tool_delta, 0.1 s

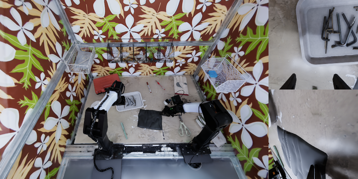R 215 875 406, -68 73 8, 72 68 -9, 0. L -138 784 456, -4 97 22, 99 1 11, 59. Camera 892, -1 79 61, 100 2 0

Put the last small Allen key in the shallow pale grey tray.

R496517506494499502500 L480481488498495505501
